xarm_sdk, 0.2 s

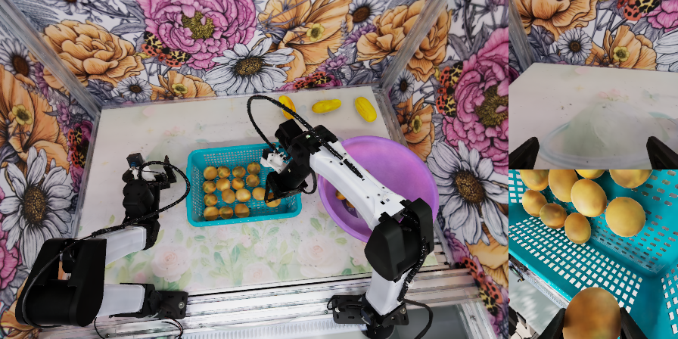R 281 -37 131, -27 42 -87, 38 -78 -49, 45. L 392 339 116, 95 22 -23, 23 -97 1, 93. Camera 45 4 822, 42 2 -91, 2 -100 -1
right.set_servo_cartesian([280.7, -36.7, 131.3, -150.3, 3.0, 27.7])
right.set_gripper_position(407)
left.set_servo_cartesian([392.4, 339.3, 116.1, 177.0, -76.5, 16.2])
left.set_gripper_position(850)

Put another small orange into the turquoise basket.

right.set_servo_cartesian([281.9, -9.6, 124.2, -148.0, 1.4, 26.8])
right.set_gripper_position(360)
left.set_servo_cartesian([392.3, 339.6, 116.2, 177.1, -76.5, 16.2])
